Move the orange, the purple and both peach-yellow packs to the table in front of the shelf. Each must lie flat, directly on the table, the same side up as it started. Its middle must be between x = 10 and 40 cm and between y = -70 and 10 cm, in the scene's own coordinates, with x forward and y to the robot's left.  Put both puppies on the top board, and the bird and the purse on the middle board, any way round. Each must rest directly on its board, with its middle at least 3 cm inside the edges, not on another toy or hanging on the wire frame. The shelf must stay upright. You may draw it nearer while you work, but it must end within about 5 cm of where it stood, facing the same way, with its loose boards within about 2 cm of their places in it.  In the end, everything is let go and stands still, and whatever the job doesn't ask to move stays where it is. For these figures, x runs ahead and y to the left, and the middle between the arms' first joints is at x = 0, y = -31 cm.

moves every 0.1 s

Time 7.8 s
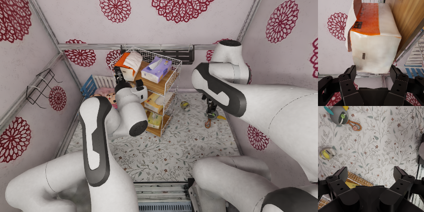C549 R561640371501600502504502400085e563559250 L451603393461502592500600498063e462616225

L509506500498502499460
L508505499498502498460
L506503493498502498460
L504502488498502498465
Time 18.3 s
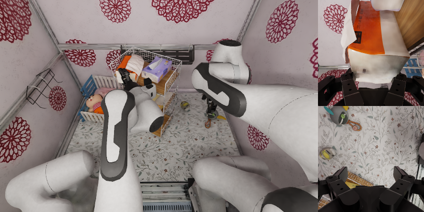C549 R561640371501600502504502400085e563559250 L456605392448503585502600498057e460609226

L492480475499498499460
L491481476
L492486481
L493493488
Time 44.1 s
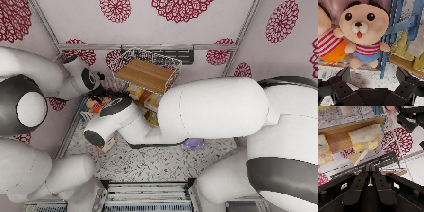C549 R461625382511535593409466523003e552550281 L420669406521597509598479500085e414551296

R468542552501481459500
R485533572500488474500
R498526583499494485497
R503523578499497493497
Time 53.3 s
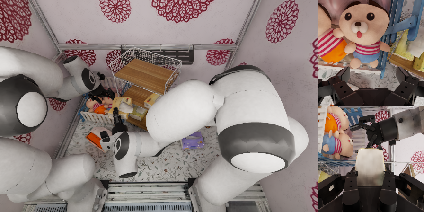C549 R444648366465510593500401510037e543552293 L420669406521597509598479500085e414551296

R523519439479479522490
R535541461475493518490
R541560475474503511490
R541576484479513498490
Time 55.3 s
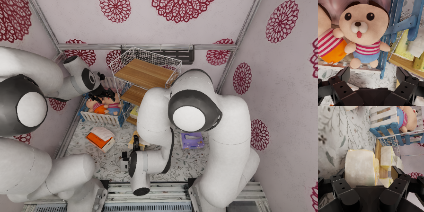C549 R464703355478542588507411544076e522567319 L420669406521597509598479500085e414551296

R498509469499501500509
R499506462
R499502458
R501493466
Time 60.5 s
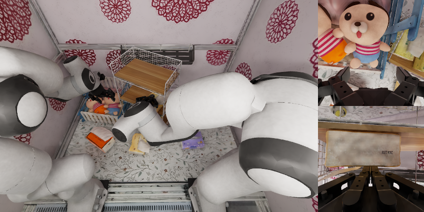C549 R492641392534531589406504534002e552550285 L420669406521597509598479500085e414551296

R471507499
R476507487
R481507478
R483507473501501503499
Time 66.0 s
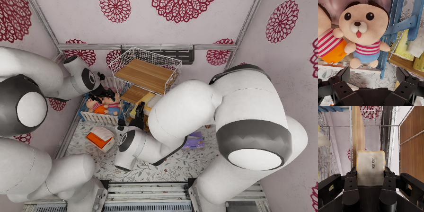C549 R480648380518505598501400504036e542552295 L420669406521597509598479500085e414551296

R495502498498500498463
R490494489498499498466
R486486479498499498466
R475484459498491498466
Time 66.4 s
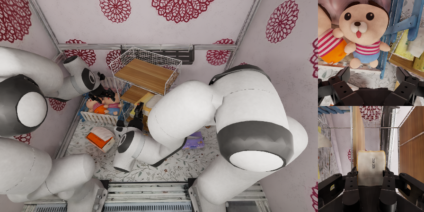C549 R477647378516505599501400505035e542552294 L420669406521597509598479500085e414551296

R467484442499484499490
R464488428499478499490
R468492421499475498490
R493507427495484499490
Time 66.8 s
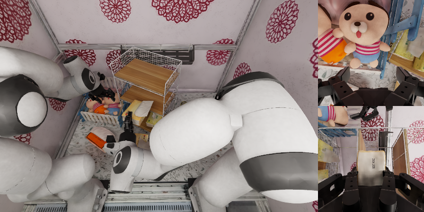C549 R465645361498506600500400506035e545551285 L420669406521597509598479500085e414551296

R515519437492493500490
R541534450487506500490
R555544460484514501490
R563551465482519502490
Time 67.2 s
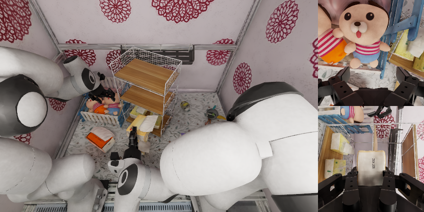C549 R474655342500518598500402518035e551551277 L420669406521597509598479500085e414551296

R565555467481521504490
R563558474482525506490
R560560481484528508490
R547559501488533511490
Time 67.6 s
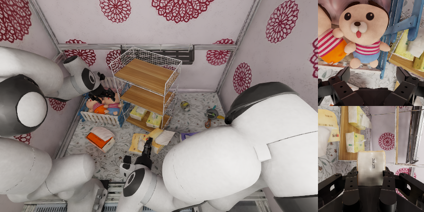C549 R492669335521533592511406531035e549551279 L420669406521597509598479500085e414551296

R536560519492538513490
R528565531495537512490
R521573534496534510490
R514574526497524506490
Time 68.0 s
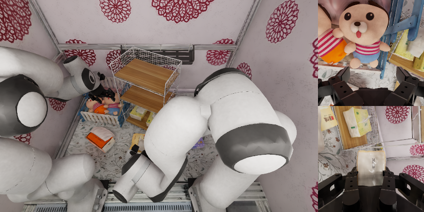C549 R501683344544541580533410528035e536555297 L420669406521597509598479500085e414551296

R511572517498515503490
R507559508499508501490
R503546503500504501490
R500530500
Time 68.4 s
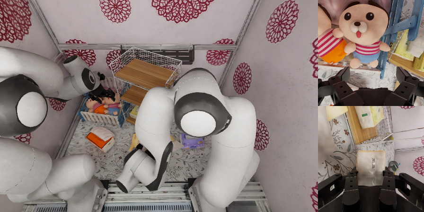C549 R505700347550543575537411527035e524564315 L420669406521597509598479500085e414551296

R497518500
R496510500501501500521
R496506500501501500521
R497507501502500500540
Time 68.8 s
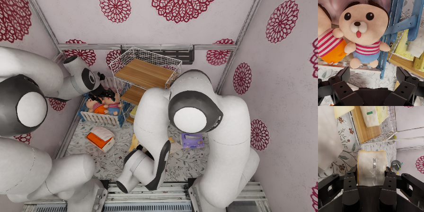C549 R505702347551544574537411527041e522567318 L420669406521597509598479500085e414551296

R498509501502500500535
R496510498501500500535
R494510495501501500527
R485509487501501500518
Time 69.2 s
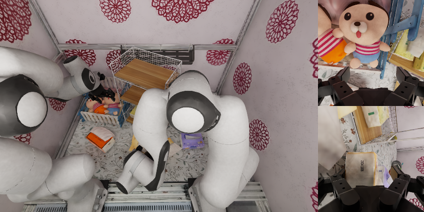C549 R504703347550543575537411527079e520568318 L420669406521597509598479500085e414551296

R477507480501501500510
R472504474
R472502470
R478494474
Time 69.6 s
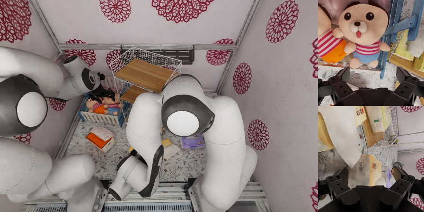C549 R496703341549543576537411527085e517570317 L420669406521597509598479500085e414551296

R485488480500503499500
R493490488500503499500
R498494493500503498500
R500496497
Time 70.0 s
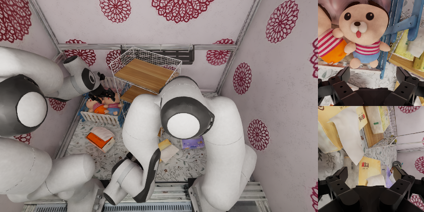C549 R493701338549543576538411526085e516570316 L420669406521597509598479500085e414551296

R501498497
R501498496
R501499496
R500499497
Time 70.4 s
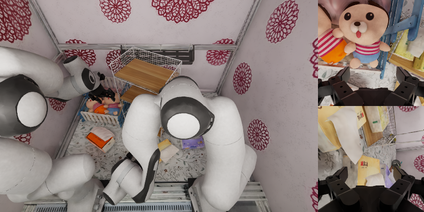C549 R493701338551543575538411525085e516570315 L420669406521597509598479500085e414551296

R499499498
hold
hold
R501501502
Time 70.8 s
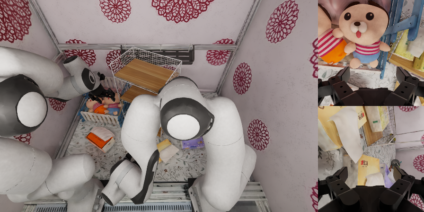C549 R493700337551542575537411525085e515570315 L420669406521597509598479500085e414551296

R501501502
hold
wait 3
R503484501501501502500
R507466503502502503500
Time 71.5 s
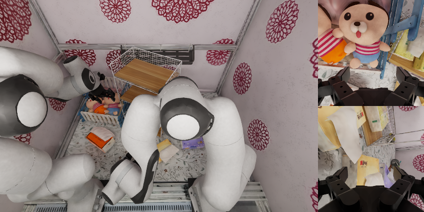C549 R494700337552542574537410525085e516569314 L420669406521597509598479500085e414551296

R527459513509511511500
R547456523515518518500
R570467534522526526500
R585481539526530531500
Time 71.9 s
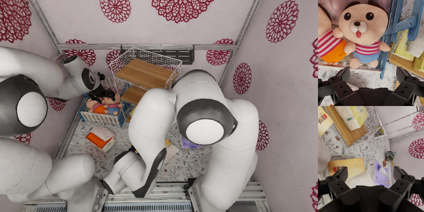C549 R503689343560540570552415504085e526561309 L420669406521597509598479500085e414551296

R593492541528533534500
R596498540529535535500
R594499538529535536500
R591499539530534536500
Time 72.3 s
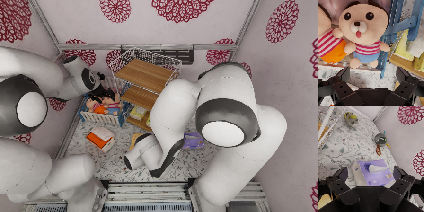C549 R526689354570542559568435466085e536556306 L420669406521597509598479500085e414551296

R590499539531533536500
R589498538531533535500
R589499536531534535500
R588500534530534535500
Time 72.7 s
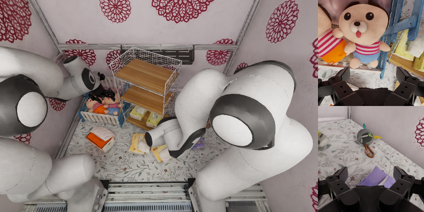C549 R555688369574550545561478424085e549552301 L420669406521597509598479500085e414551296

R586501533530535535500
R585501531530535535500
R579502532528534534500
R573503534525534533500
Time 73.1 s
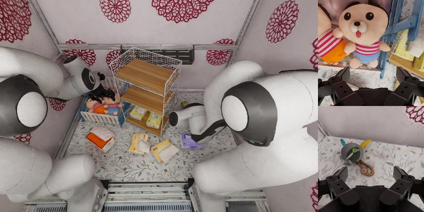C549 R581688381570562535530518406085e559550299 L420669406521597509598479500085e414551296

R561504540518532530500
R551505548513530527500
R534508554503525522500
R519514557493521518500
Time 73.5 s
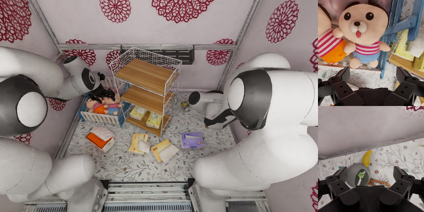C549 R598686393563575522494533406085e564551303 L420669406521597509598479500085e414551296

R499518558482514513500
R486520559475507508500
R480519550474502504500
R475518543475499502500
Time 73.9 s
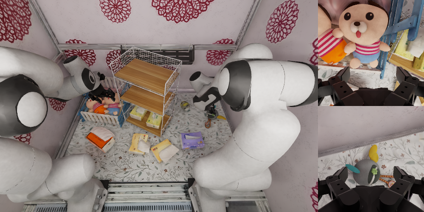C549 R597687407557582499483511402085e564556319 L420669406521597509598479500085e414551296

R481516529483498501500
R490512517490499500500
R497508508495499500500
R500504503
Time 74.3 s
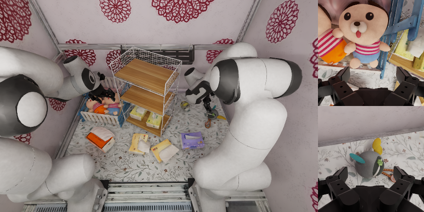C549 R593691412557582491484500401085e563560328 L420669406521597509598479500085e414551296

hold
hold
hold
hold
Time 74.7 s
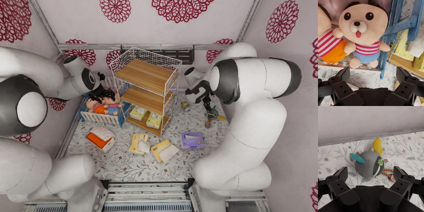C549 R593690412557582491485499401085e563560329 L420669406521597509598479500085e414551296

hold
hold
hold
hold
